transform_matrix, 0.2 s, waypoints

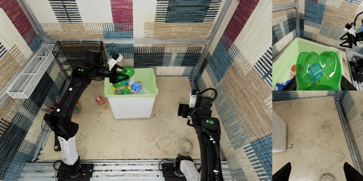R 267 -345 262, 69 -10 -71, -14 -99 0, 89. L 410 5 393, 15 -94 -31, -95 -23 21, 63. Camera -107 -49 914, 61 -1 -79, -1 -100 0
right matrix: 0.708 -0.137 0.693 0.267 -0.096 -0.991 -0.097 -0.345 0.699 0.002 -0.715 0.262; gripper: 0.089
left matrix: 0.270 -0.951 0.153 0.410 -0.265 -0.227 -0.937 0.005 0.926 0.212 -0.313 0.393; gripper: 0.063

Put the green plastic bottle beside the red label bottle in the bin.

right matrix: 0.708 -0.137 0.693 0.267 -0.096 -0.991 -0.097 -0.345 0.700 0.002 -0.714 0.262; gripper: 0.090
left matrix: 0.150 -0.983 -0.104 0.382 -0.363 0.043 -0.931 -0.001 0.920 0.177 -0.350 0.342; gripper: 0.030
